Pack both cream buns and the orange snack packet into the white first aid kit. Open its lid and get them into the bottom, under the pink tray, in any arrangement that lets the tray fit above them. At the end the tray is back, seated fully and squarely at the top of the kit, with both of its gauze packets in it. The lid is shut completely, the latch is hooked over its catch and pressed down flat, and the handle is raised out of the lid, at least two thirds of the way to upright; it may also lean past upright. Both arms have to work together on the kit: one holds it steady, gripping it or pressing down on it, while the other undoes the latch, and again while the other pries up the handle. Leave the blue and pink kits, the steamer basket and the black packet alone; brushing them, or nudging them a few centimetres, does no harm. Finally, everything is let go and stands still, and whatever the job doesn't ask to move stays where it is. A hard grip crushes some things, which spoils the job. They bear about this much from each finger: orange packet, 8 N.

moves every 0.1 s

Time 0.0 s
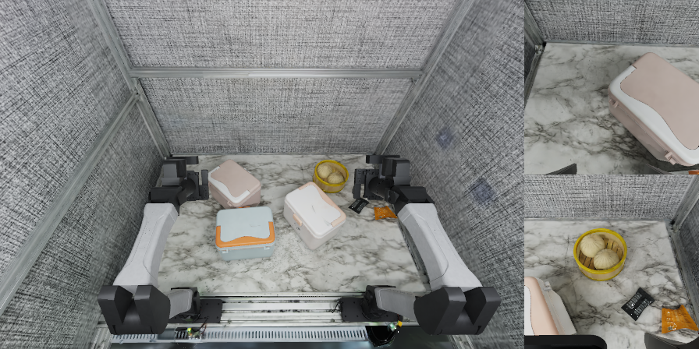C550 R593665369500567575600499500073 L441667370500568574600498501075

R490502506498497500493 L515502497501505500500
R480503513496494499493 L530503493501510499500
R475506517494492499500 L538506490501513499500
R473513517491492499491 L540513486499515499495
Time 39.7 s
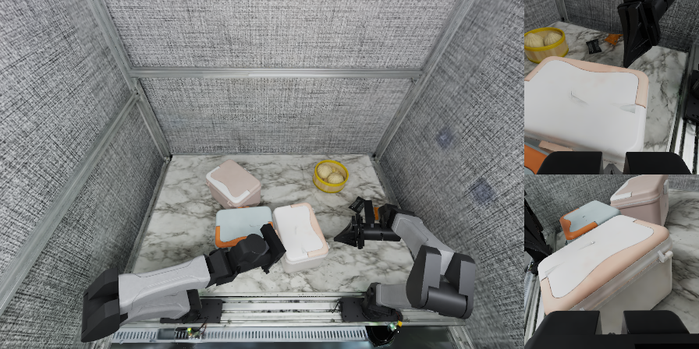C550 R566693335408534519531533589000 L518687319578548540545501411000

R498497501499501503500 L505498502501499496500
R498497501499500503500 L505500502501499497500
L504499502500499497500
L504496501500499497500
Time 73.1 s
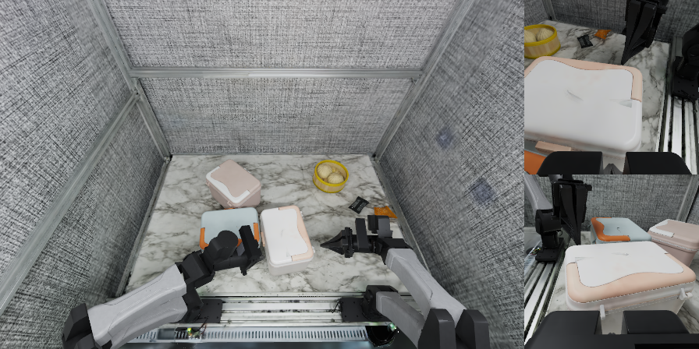C550 R552690328403521514512492599000 L502688316582548530535499406000

R493504496488503499500 L489491498
R498504497489504499500 L499486502503500496500
R501504498492504498500 L504489503502500497500
R502504500494503498500 L505493504
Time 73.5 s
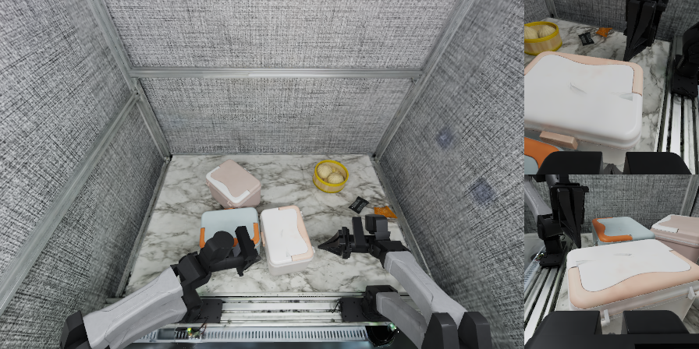C550 R550691327403521513513500599000 L501688316582548531536498407000

R502503501496503498500 L506496504
R502502501497503498500 L506498504502500498500
R502502501498502498500 L505502503
L505503502
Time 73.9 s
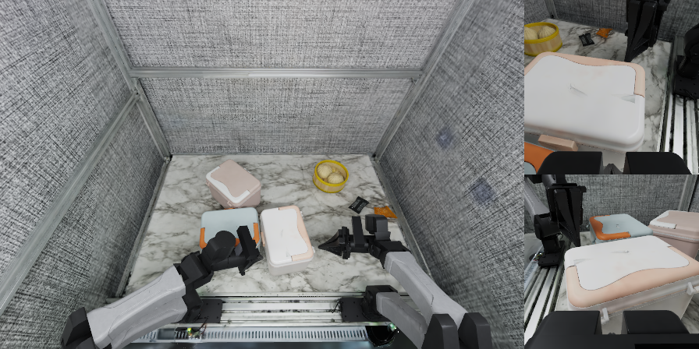C550 R551692327404523514515502599000 L502689316583547531535499406000

L505501502
L504498502
L503496502
L502494502
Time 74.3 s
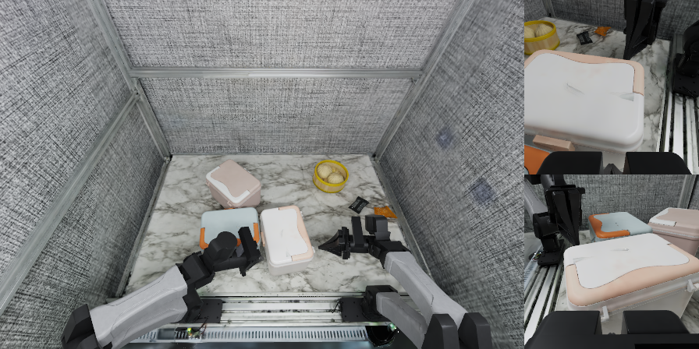C550 R551692327404524514515503599000 L503690316583547530535499406000

L502494502
R500498501 L502495502
R500498501 L502495501
R500498502 L501496501
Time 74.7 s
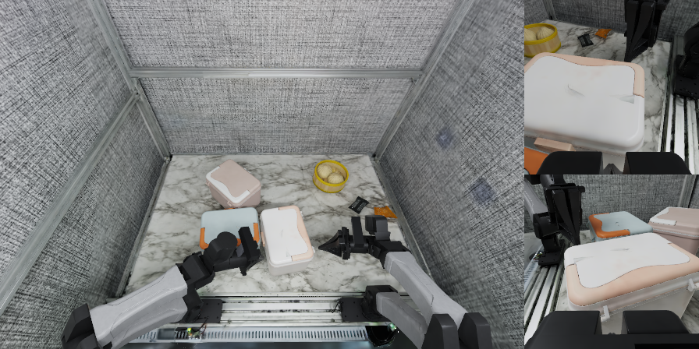C550 R551692327404524514515503599000 L503690317583546531535500406000

R500498502 L501497501
R500498502 L501497501
R500498502 L501497501
R499498501 L500497500
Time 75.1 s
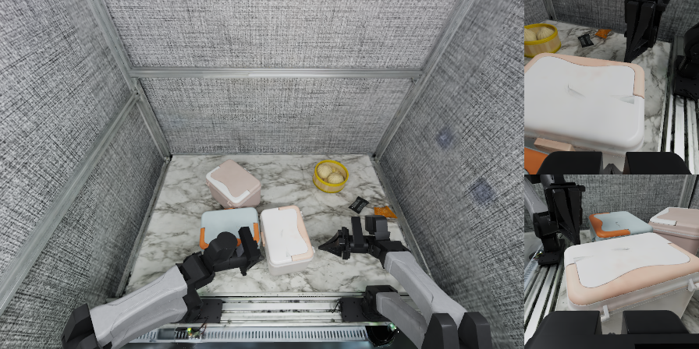C550 R551692327404524514515503599000 L503690317583546531535499406000

R500497501 L500497500
R500498501 L500497501
R500498501 L500497501
R499498501 L500497501
L500497500
L501497500
L500497501
L500498501
